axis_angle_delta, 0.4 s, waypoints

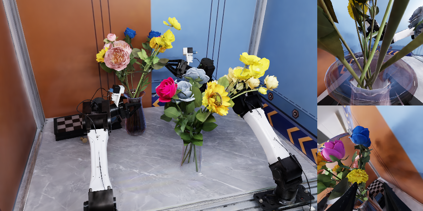R 626 -57 306, 46 84 29, 79 -23 -56, 57. L 547 120 161, 23 -96 14, -97 -23 1, 69. Camera -512 271 721, 85 -21 -48, -24 -97 0

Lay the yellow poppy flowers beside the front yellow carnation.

right position: -2.3 1.3 2.7; rotation: 0.53 -0.70 0.48 9.6; gripper: 5.8
left position: 0.0 0.0 -0.7; rotation: 0.83 0.48 -0.30 0.8; gripper: 5.5
